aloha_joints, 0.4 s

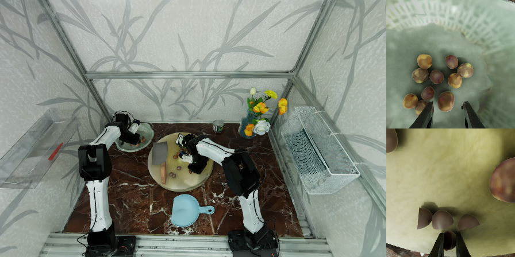R joints 34 118 90 -63 0 -20, 316 -88 60, -2 -1 -100, 81 -59 -1, 17. L joints 2 137 114 -45 8 20, 549 293 51, 37 -15 -92, -36 -93 1, 37. Camera -112 -62 888, 67 -1 -75, -3 -100 -2
[0.043, 2.386, 1.993, -0.789, 0.145, 0.358, 0.38, 0.597, 2.067, 1.577, -1.103, -0.001, -0.350, 0.18]

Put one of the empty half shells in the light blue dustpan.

[0.043, 2.383, 2.000, -0.799, 0.145, 0.358, 0.38, 0.602, 2.003, 1.665, -1.251, 0.000, -0.349, 0.14]
